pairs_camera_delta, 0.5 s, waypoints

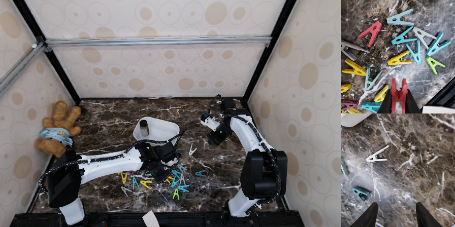R 210 125 861, -17 48 86, 74 -51 44, 55. L -40 276 800, 17 54 82, 59 61 -52, 16. Camera 883, 0 -64 -77

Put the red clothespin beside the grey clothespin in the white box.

R: position x=-46 y=+54 z=-21 rotation rx=-1.7 ry=+10.0 rz=+9.8 grip=+1 | L: position x=+7 y=-81 z=+37 rotation rx=+2.5 ry=-1.6 rz=-6.0 grip=-16
